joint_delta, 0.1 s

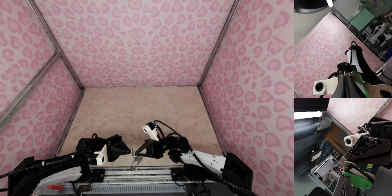R joints 55 57 19 75 -52 84, 34 -25 338, -37 85 37, 43 51 -75, 1. L joints -57 57 21 73 48 20, 37 20 352, -33 -85 40, -72 -5 -69, 4. Camera -118 -65 885, 64 0 -77, -1 -100 -1

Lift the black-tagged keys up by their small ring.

R500500500500499500499 L501506499500500498504
